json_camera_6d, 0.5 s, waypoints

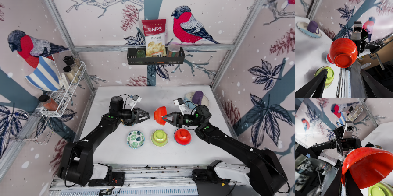R 92 107 678, -99 -8 7, 8 -7 99, 5. L -1 100 719, 99 7 9, 8 7 -99, 74. Camera 881, -1 -65 -76
{"right": {"position": [0.092, 0.107, 0.678], "rotation": [0.070, -0.995, -0.072, 0.080, -0.067, 0.995], "gripper": 0.005}, "left": {"position": [-0.001, 0.100, 0.719], "rotation": [0.080, -0.995, -0.064, 0.081, 0.071, -0.994], "gripper": 0.074}}

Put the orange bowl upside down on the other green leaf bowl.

{"right": {"position": [0.092, 0.107, 0.678], "rotation": [0.070, -0.995, -0.072, 0.080, -0.067, 0.995], "gripper": 0.000}, "left": {"position": [0.023, 0.093, 0.724], "rotation": [0.084, -0.993, -0.080, 0.073, 0.086, -0.994], "gripper": 0.074}}
